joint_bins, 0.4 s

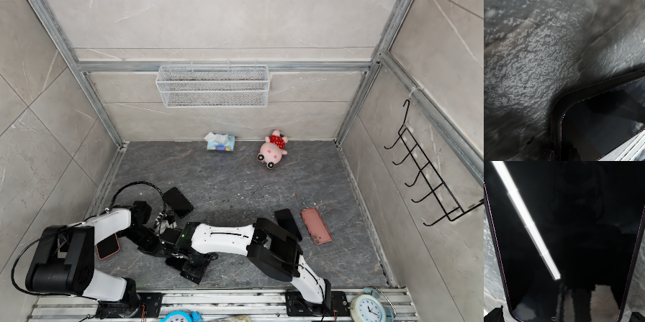R joints 73 122 92 -60 -3 6, 112 81 26, -5 1 -100, 92 -40 -5, 80. L joints -2 86 37 -54 30 23, 157 215 19, -22 -49 -84, -30 -79 54, 12. Camera -117 -57 888, 64 -1 -77, -1 -100 0

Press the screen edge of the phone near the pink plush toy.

128 129 128 128 129 128 223 125 134 118 151 122 127 33
